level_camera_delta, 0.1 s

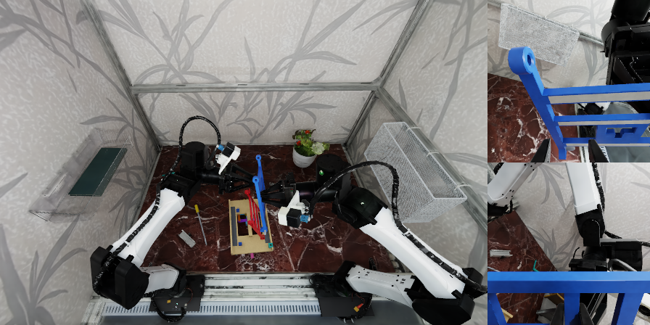R 46 481 276, -98 21 2, -17 -87 46, 10. L 10 518 357, 99 11 -9, -4 -34 -94, 29. Camera 888, -1 77 64, 100 1 0

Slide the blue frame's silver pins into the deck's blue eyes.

R502476490511495507491 L500500500500500500501
